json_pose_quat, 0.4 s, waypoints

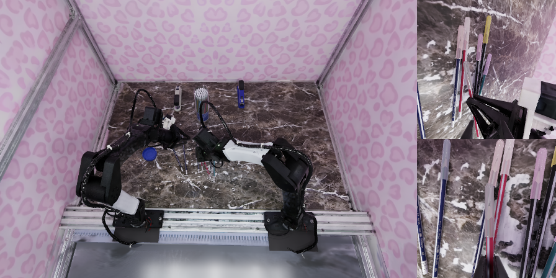R 277 54 37, 33 35 -88, 29 -92 -26, 6. L 309 122 114, 20 -73 -65, 22 -61 76, 25. Camera -163 -3 963, 49 3 -87, 2 -100 -2
{"right": {"position": [0.277, 0.054, 0.037], "rotation": [0.157, -0.961, -0.120, -0.192], "gripper": 0.006}, "left": {"position": [0.309, 0.122, 0.114], "rotation": [0.418, 0.896, 0.146, 0.046], "gripper": 0.025}}

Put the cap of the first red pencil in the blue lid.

{"right": {"position": [0.294, 0.064, 0.082], "rotation": [0.205, -0.941, -0.106, -0.247], "gripper": 0.000}, "left": {"position": [0.307, 0.118, 0.114], "rotation": [0.412, 0.898, 0.145, 0.058], "gripper": 0.024}}
